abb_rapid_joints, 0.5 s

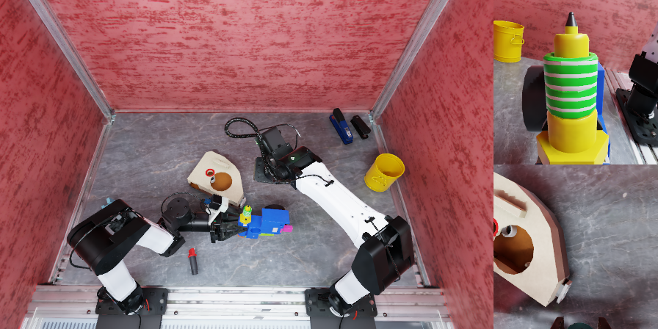R joints 34 93 82 -51 2 36, 336 -83 190, 41 23 -88, 1 -97 -24, 18. L joints -38 103 22 78 52 -11, 195 -19 144, -1 -100 -3, -97 0 22, 36. Camera -83 -38 924, 52 1 -85, 1 -100 -1
T_ROB_R: MoveAbsJ [34.3,93.0,82.4,-50.7,1.6,36.2], vmax, fine, tool0;
T_ROB_R: g_MoveTo 17.7;
T_ROB_L: MoveAbsJ [-37.8,102.7,22.1,78.2,51.9,-11.1], vmax, fine, tool0;
T_ROB_L: g_MoveTo 35.9;

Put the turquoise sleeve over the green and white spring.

T_ROB_R: MoveAbsJ [41.2,69.9,57.2,-20.4,3.6,26.9], vmax, fine, tool0;
T_ROB_R: g_MoveTo 0.0;
T_ROB_L: g_MoveTo 0.0;
